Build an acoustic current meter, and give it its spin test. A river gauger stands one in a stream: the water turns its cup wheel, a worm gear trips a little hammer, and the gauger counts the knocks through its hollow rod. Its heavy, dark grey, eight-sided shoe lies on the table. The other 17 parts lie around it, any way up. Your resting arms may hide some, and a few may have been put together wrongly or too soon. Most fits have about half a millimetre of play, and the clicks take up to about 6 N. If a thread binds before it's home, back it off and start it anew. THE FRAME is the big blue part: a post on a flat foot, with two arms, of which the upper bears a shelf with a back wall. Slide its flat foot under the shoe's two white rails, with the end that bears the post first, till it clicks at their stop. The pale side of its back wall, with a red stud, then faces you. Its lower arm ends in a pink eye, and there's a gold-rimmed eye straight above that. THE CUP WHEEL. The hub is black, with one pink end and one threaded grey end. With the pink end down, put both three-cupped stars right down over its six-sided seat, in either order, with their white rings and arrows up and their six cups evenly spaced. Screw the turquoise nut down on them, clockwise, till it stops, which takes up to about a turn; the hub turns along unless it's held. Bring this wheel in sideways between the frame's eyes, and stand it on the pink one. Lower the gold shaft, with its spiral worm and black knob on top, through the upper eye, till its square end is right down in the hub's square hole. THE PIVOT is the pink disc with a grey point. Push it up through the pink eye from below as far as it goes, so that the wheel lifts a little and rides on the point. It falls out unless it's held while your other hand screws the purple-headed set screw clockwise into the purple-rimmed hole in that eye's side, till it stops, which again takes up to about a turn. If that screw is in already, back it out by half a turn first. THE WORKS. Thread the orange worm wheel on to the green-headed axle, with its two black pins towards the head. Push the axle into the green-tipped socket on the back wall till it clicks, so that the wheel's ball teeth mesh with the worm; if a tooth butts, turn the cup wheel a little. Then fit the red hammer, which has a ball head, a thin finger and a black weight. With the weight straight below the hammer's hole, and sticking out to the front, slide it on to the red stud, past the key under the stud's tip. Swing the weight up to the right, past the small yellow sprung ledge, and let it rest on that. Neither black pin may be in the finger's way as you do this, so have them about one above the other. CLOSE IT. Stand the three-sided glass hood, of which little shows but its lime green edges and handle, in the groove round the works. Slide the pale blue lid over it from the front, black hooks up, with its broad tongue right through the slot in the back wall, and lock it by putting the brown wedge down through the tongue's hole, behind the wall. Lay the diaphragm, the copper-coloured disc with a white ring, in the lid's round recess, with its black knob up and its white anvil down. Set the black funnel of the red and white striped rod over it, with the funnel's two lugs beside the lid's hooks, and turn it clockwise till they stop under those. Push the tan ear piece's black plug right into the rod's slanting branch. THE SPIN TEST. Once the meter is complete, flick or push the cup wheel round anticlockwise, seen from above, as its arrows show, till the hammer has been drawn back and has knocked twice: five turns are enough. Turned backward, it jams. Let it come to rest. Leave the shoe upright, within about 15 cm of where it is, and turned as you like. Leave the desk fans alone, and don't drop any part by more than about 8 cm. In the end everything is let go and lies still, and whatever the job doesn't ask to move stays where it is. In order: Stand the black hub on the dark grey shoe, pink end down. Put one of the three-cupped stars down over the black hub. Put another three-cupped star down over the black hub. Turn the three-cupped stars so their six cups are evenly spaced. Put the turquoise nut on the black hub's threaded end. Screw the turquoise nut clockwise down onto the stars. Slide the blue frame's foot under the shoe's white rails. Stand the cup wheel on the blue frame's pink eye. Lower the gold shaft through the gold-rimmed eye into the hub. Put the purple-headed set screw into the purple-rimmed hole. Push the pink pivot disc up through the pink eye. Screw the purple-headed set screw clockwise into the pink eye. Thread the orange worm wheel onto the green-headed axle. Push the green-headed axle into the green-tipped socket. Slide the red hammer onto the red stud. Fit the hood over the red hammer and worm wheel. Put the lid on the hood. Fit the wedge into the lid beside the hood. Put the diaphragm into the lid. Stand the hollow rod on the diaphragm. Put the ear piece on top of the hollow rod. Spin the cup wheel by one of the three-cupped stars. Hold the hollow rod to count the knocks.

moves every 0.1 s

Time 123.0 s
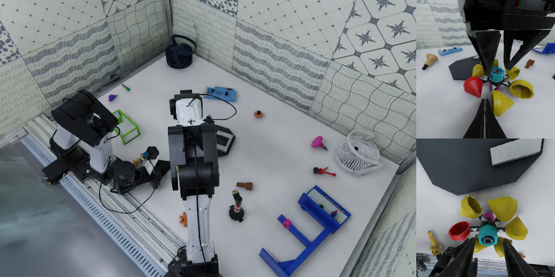C552 R489699388500600499582499443044 L476705386583518553554499416000

R500495503503498501500
R500496504503499501500
R500497504503499501500
R501499505
R501502504
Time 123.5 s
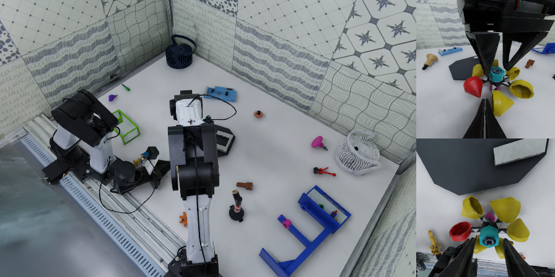C552 R489699388500600499583500444044 L476705386583518553554499416000

R501504504
R501505504
R501506504
R502507503
R502507503
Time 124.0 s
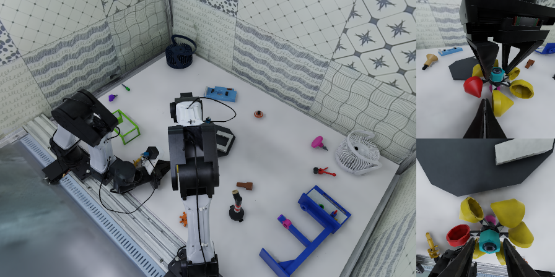C552 R489701388499600500583501444044 L476705386583518553554499416000

R501505502500500500500
R501503502
R501502501
R501503501
R501503501
R501503501
R501502501
R501502501
R501502500
R501502500
R500502500
R500502500
R500502500
R500502500
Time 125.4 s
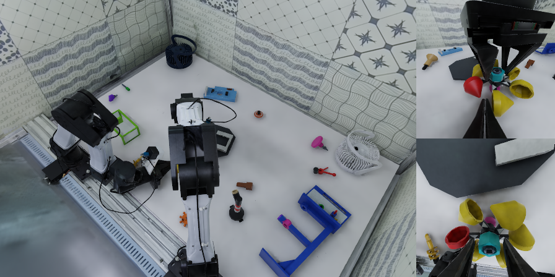C552 R489702388499600501583501444044 L476705386583518553554499416000

hold
hold
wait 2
R500500500500500499491
R500500500500500499491
R500500500500500499482
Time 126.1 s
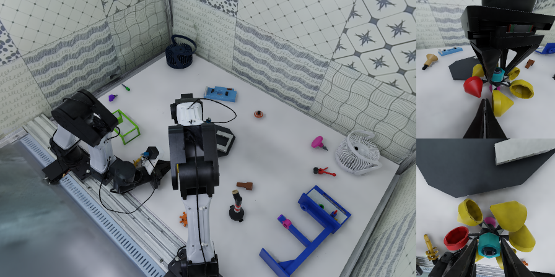C552 R489702388499600500583501444032 L476705386583518553554499416000

R500500500500500499482
R500499500500500499482
R501500500500500499482
R501499500500501499491
R501499500500501499491
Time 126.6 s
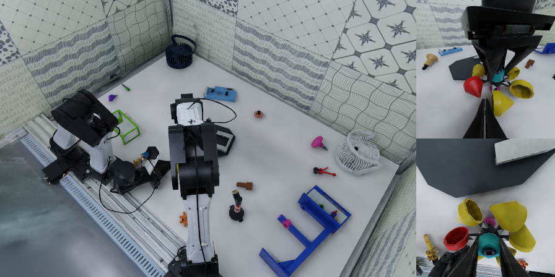C552 R489702388499600500583501444029 L476705386583518553554499416000

R501500500500501499491
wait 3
R501500500500516500506
R501500500500532500500
R501501501500545500500
R501501501500552500500
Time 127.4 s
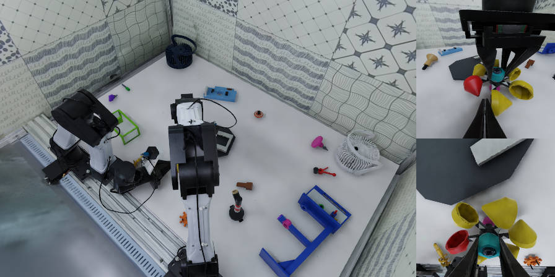C552 R490702388500600500564500423029 L476705386582518554555499416000

R501501501500539500500
R500501501501526500500
R500501502501514500500 L502500495
R500501503501509500500 L502500494
R500501503501506500500 L503500493500503500500
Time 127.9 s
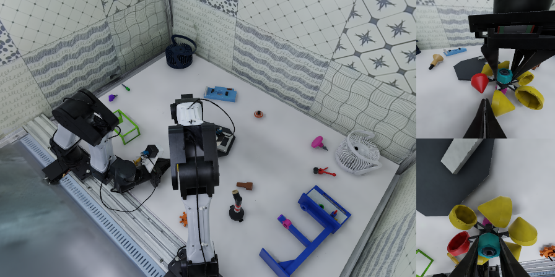C552 R490702388500600498543499410029 L475705388580517557558500418000

R500501503502505500500 L503500493500503500500
R500501503501503501500 L503500494
R499501503 L503500494
R499501503 L503500494
R498501503 L503500494
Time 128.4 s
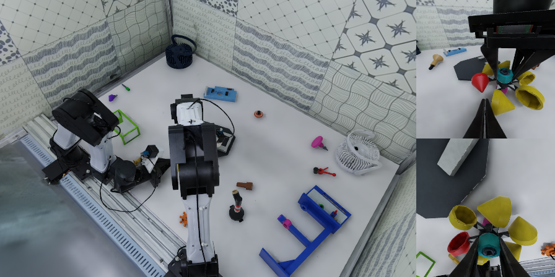C552 R491702387500600498540498409029 L475705388581517557558501418000

R498501503 L503500494
R498501503 L503500495
R498501503 L503499496
R498501503 L503499496
R498501503 L502499496
R498501503 L502499497
R497501503 L502499497
R497501503 L502499497
R497501503 L502499497
R497501504 L502499498
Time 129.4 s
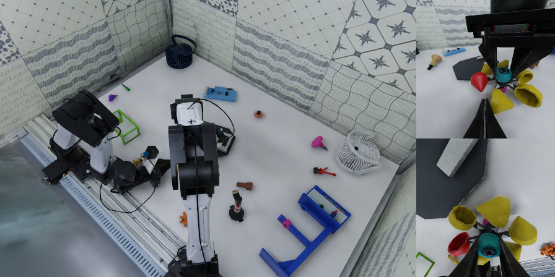C552 R491702387501600498540497409029 L475706387581517556557501418000

R497501504 L502499498
R497501504 L501499498
R497501504
R496501504
R496501505
R496501504502493502500
R496501504502487502500 L500500500
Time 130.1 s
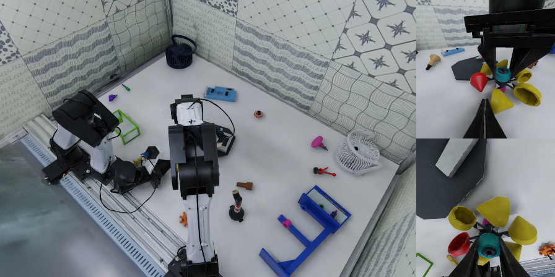C552 R491702387502600497542497409029 L476706387582517555556500417000

R496501504502484502500 L497499500500499500500
R496501505502484502500 L494499502
R496501504502488503500 L488496502500496501500
R496501504502491503500 L485494503501495501500
R495501504502494503500 L484494506501494501500
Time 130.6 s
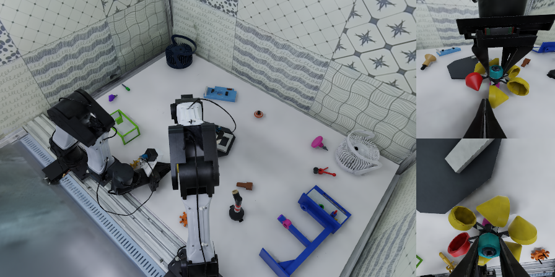C552 R491702387503600497553496415029 L475705383584518551552499415000

R495501505502496503500 L484494508502493501500
R495501505502497503500 L484494511502493500500
R495501505502498503500 L484493511502493500500
R495501505502498503500 L482493516503490500500
R497501501501498502500 L481494526505486501500
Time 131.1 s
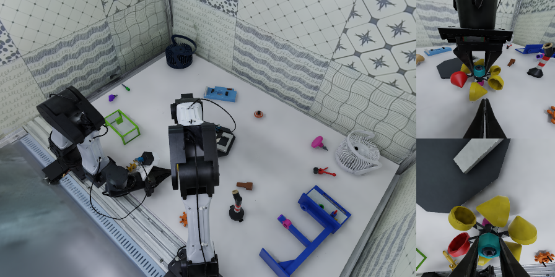C552 R490702389501600500554500416029 L475702375589519542544494410000

R498500497 L480496529506485502500
R499500497 L480499533507484502500
R499501497 L481501535507483503500
R500500497 L481502537508483503500
R499501497 L482501537508483503500
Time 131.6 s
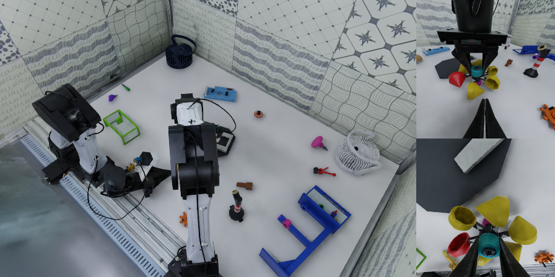C552 R490702389501600500554500416029 L475701374589519541543493410000

R500501497 L482501536508483502500
R499501497 L482501536508483502500
R500500497 L484500534507483501500
R499500497 L487497529506485500500
R500501497 L491495523504487499500
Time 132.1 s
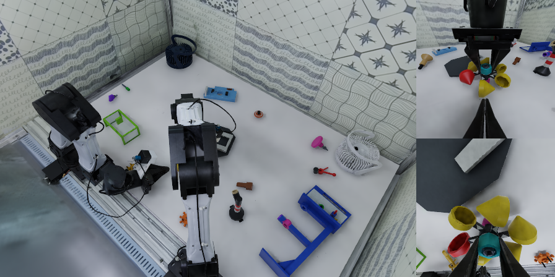C552 R490702389501600500554500416029 L472702379586520547548498413000

R500500498 L493495517503490498500
R500501497 L494496511502492498500
R499501497 L496498508502494499500
R499501497 L497499505501496499500
R499501497 L499500502
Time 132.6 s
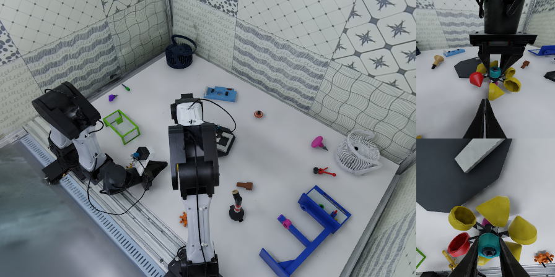C552 R490702389501600500555500416029 L470701382582517554555499417000

R500501497
R500501497
R500500498 L501501498
R499501497 L501501499
R499501497 L501501499
R499500497
R500500497 L501501498
R500500498 L501501498
R500500497
R499501497499499500516
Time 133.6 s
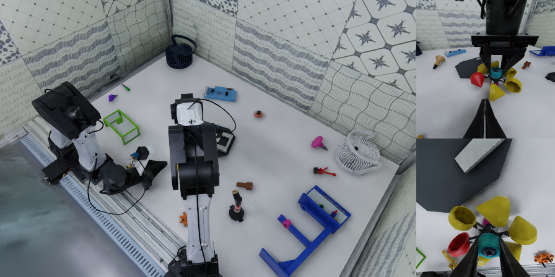C552 R490703389501600501555500416031 L470701383582517555556499417000

R499500497499499500516
R501499497498499500510
R503500494497500499500
R503500493497500499500
R502500494497500498500
R502500494497500499500
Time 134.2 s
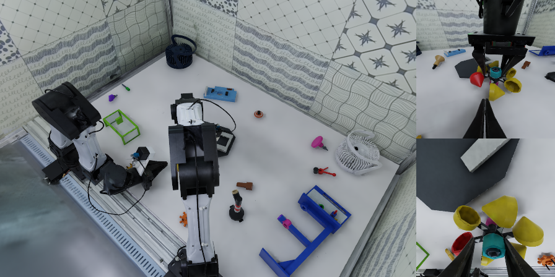C552 R489703390499600502555503417044 L470701382582517555556499417000

R502500494497500499500
R502500495
R501499498
hold
hold
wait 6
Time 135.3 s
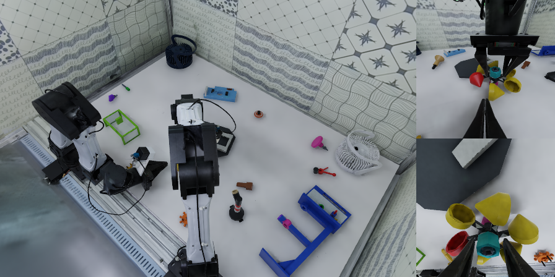C552 R490703388499600499555500417044 L470701382582517555556499417000

R501499502
R501499502
R500499503
R500499503
R500496501
R500492499500500500500
R499484497
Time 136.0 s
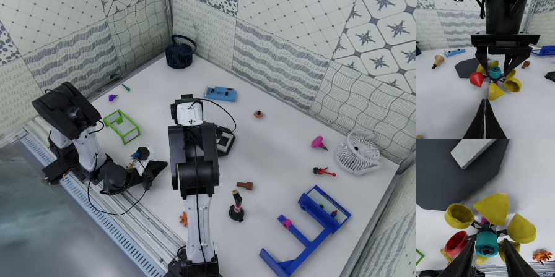C552 R490702388500600498555499417044 L470701382582517555556499417000

R499476497499499500500
R508467495
R518460493501498500500
R529465486
R539468482
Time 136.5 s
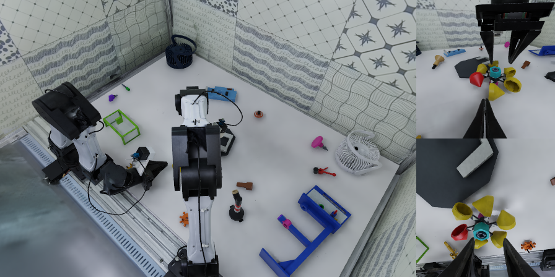C552 R496693387500600497556498417044 L470701382582517555556499417000

R538474482502497501500
R537480480501496501495
R536484479500496501495
R536485478500496501500
R537485478501496501500
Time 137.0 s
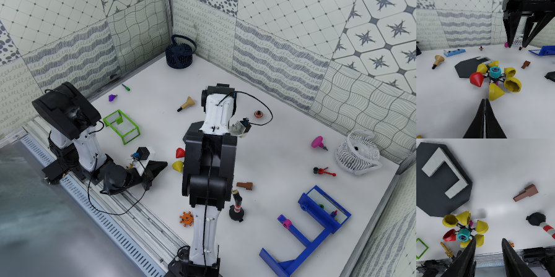C552 R513687382500600498555498417039 L470701382582517555556499417000

R536487477502495501500
R534488477502495501500
R533493476503495500500
R532497476504495500500
R531500476505495499500
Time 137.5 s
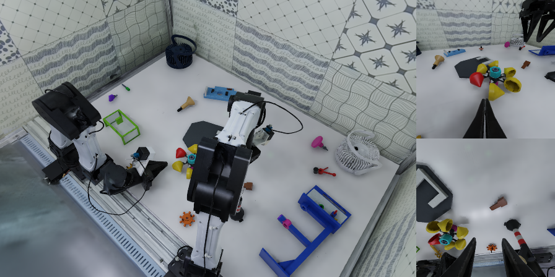C552 R529686372500600497556498417039 L470701382582517555556499417000

R531501477506495499500
R531502478506495499500
R531502477506494499500
R520500486505495499500
R519500485505495499500
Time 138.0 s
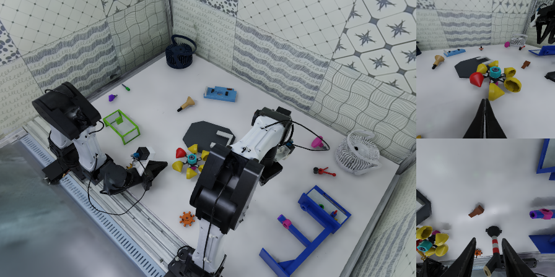C552 R542689362500600498557498418039 L470701382582517555556499417000

R522501483505495499500
R528503476505495499500
R521500483505496499500
R520501485505495499500
R521502484505495499500
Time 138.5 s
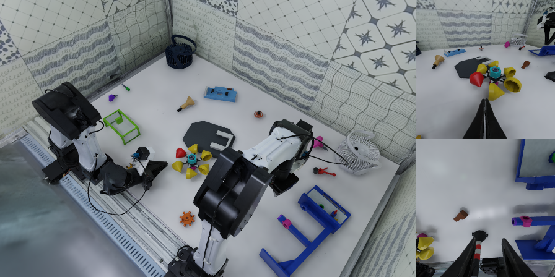C552 R552691354500600498560498420039 L470701382582517555556499417000

R527505478504495499500
R520504483504497500500
R519504485504495499500
R521506484503495500500
R528508479503495500500
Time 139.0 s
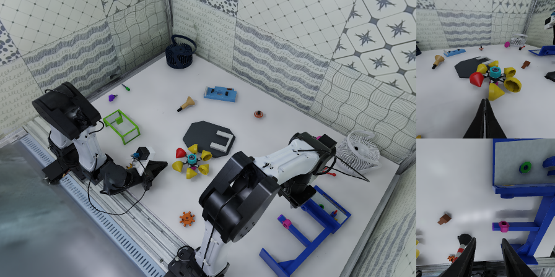C552 R563692344502600499561498420039 L470701382582517555556499417000

R521507484503497500500
R522507486503496500500
R525505486504495499500
R531507482504495499500
R526504487504497499500
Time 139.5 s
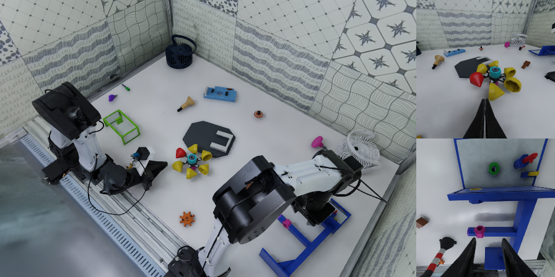C552 R573696334500600498561498421039 L470701382582517555556499417000

R524503490504496498500
R522502492504496498500
R522502491504496498500
R521503490503498499500
R518502493503498499500
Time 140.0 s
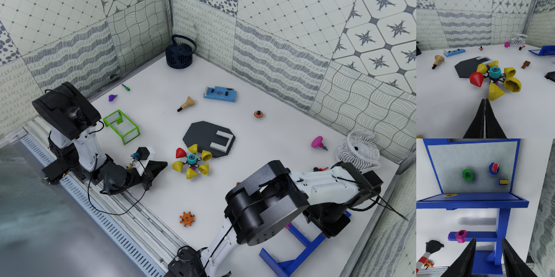C552 R581697328501600498563498422039 L470701382582517555556499417000

R513501497503497499500
R510500498503498499500
R508500498503499499500
R509500497503500499500
R508501497
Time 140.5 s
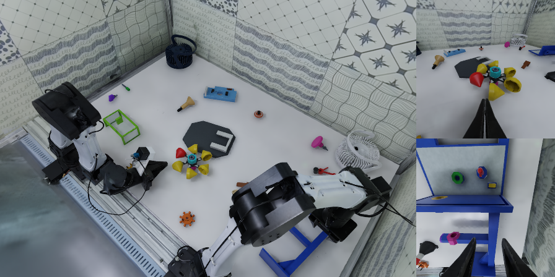C552 R584698325501600498563498423039 L470701382582517555556499417000

R509501497
R508501499503500500500
R506500501
R504499502
R501499503
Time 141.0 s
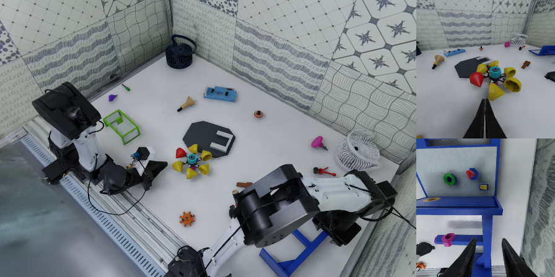C552 R586699323501600498563498423039 L470701382582517555556499417000

R501499503
R501499503
R501499503
R501499504
R500499504
R500499504
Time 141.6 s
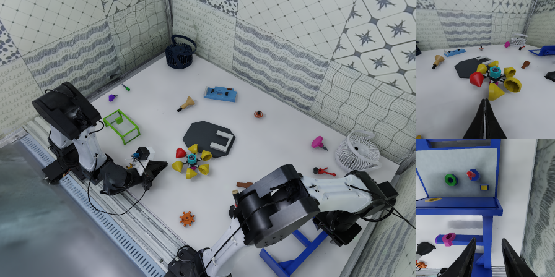C552 R586698324500600499563499423039 L470701382582517555556499417000

R500499503
hold
hold
hold
hold
R502505501
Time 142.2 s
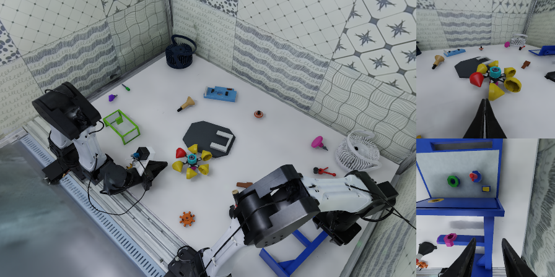C552 R586698324500600500563500423039 L470701382582517555556499417000

R503510502500500498500
R501516502
R498521502
R495523501
R496520501
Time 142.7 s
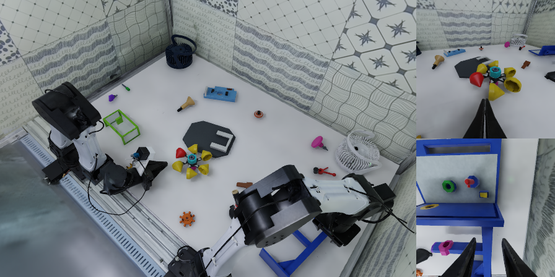C552 R588702325504600501563499423039 L470701382582517555556499417000

R495518500
R494517500
R493518499499500503500
R493517500499500503500
R493515499498500503500
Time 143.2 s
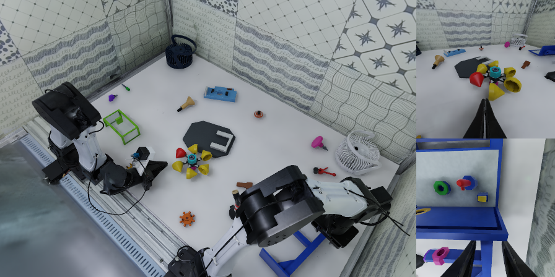C552 R588705325504600501563499423039 L470701382582517555556499417000

R493513498498501503500
R493511498498501503500
R492511498498500503500
R492510498498500503500
R492510498498500504500
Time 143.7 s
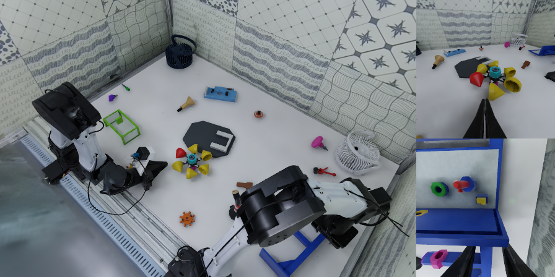C552 R589706325504600501563499423039 L470701382582517555556499417000

R492509498498501503500
R492509498498501503500
R493507498499500503500
R496504499
R498502499
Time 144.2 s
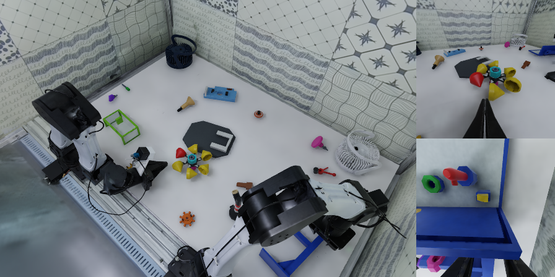C552 R587708325501600501563500423039 L470701382582517555556499417000

R498501500
hold
hold
R498500500
R498500500499501500500
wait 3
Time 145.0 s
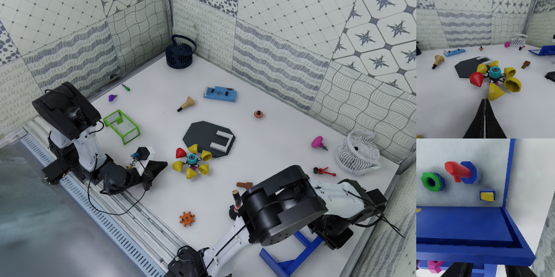C552 R586709325500600500563500422039 L470701382582517555556499417000

hold
hold
hold
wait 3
R500499500500500500460
R500498500500500500460
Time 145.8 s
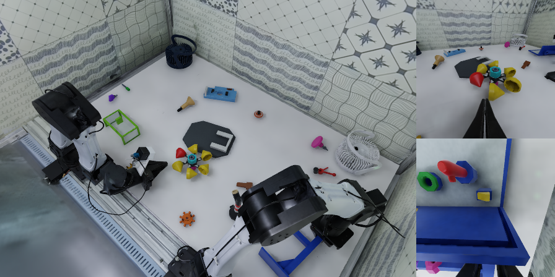C552 R586709325501600499563499422018 L470701382582517555556499417000

R500498500500500500483
R500499500500500500483
R500498501500500500483
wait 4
R498494500 L499499506497502502500
R497490499500500501490 L498497512494503503500
R498478501499499500490 L495485527488502502500
R500467504 L494474536482502500500
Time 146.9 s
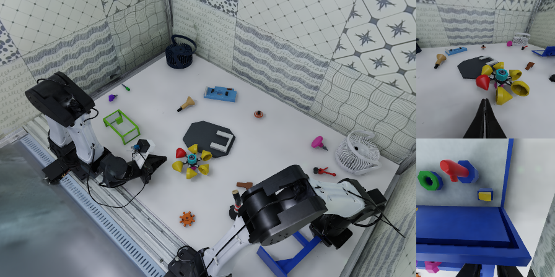C552 R584708324498600498563500422018 L469698389581521554556494418000

R510456520501496492490 L493468542479502499500
R520449534503495486490 L492472541478504501500
R522452541504494484490 L493486530480506504500
R522458541504494485490 L494499518482507507500
R521465535503495486490 L496509510483508509500
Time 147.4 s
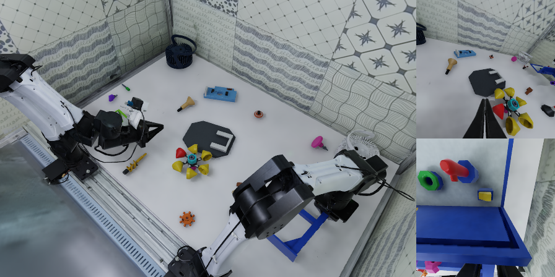C552 R589694338510599501569493428018 L466683407581529551559468426000

R521467533503495486490 L500510502483506506500
R523468534504496486490 L503506499483504502500
R524469536504496485490 L505505495482503499500
R521477528504497488490 L505501495486502498500
R517481529506497488490 L505499497486500496500
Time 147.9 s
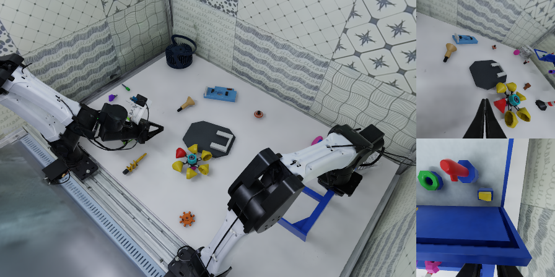C552 R593682350523597505573486433018 L466688409580541544560457432000

R514482532508497488490 L507498497485500496500
R515476540511497485490 L507499498483499495500
R515476536511498485490 L507498498487500496500
R508473536514498485490 L507499497487500496500
R500470536517498485490 L508499497486500496500
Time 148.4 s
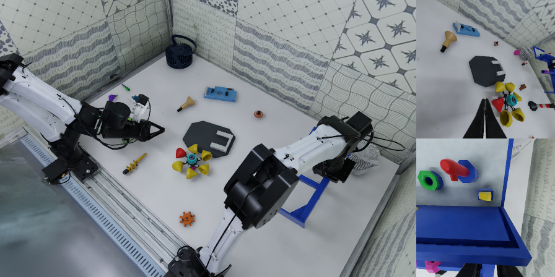C552 R591681360530595512575484436018 L466690409579547539561446442000

R491467539519497485490 L508498498485499495500
R493467536518497487490 L508496497487499495500
R494466539519497486490 L510495497486499494500
R493466541520497485490 L513494498485499493500
R488467542521497485490 L516494500484498491500
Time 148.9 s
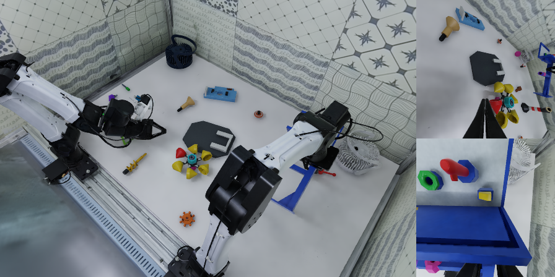C552 R582676370537590525578485439018 L468693410578552534562436454000

R486463546522496484490 L520498499483498491500
R488458547524497482490 L525499498482498490500
R491457546524498482490 L529499499483498489500
R491456546525498482490 L531498499483498488500
R491455547525498483490 L532498499483497488500
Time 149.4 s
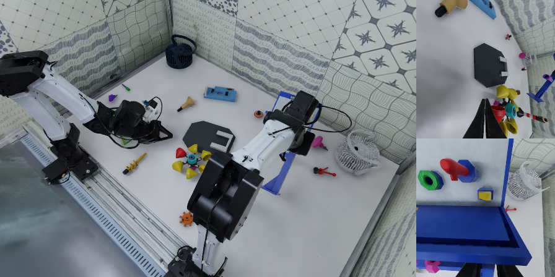C552 R570671384542580542581486443018 L473701410577558528564429472000

R491454547526498483490 L533498499483497488500
R499457536522500485490 L527492498488498489500
R498455536523500485490 L525493499489498490500
R495452537524500485490 L526496500488498490500
R489450542526499484490 L528504502486498492500
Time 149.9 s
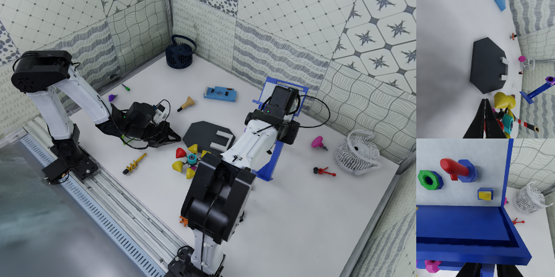C552 R562668395547570554583486446018 L480706410578559523562423487000

R493452536524499486490 L522500501489498493500
R493451536525499487490 L517496499493499493500
R493450537526500486490 L515493498495500493500
R489448541527499485490 L514498499496500495500
R482446546528497485490 L512497500497500496500
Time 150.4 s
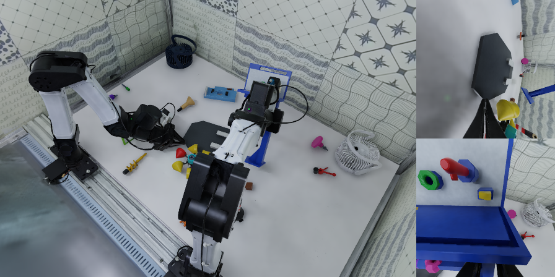C552 R553663406549557566585485450018 L483711410577561520563422495000

R482446546529497485490 L511492501498500495500
R485448545529497485490 L510489501499501495500
R494458534524500488490 L509489500499501495500
R492462532523500489490 L508490500500501495500
R486462532524499489490 L508491500500501495500
